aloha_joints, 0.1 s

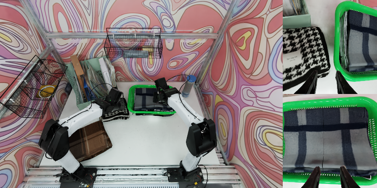R joints 20 98 86 -46 7 22, 416 -175 179, 53 6 -84, -4 -99 -9, 31. L joints -33 98 75 -28 -9 -36, 393 79 147, 59 -20 -78, 2 -97 26, 32. Camera -116 -60 888, 63 0 -78, 0 -100 -1
[-0.580, 1.714, 1.301, -0.495, -0.155, -0.620, 0.34, 0.344, 1.718, 1.496, -0.797, 0.125, 0.379, 0.34]

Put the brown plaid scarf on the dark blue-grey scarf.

[-0.532, 1.568, 1.130, -0.460, -0.151, -0.652, 0.35, 0.443, 1.675, 1.431, -0.781, 0.114, 0.463, 0.35]
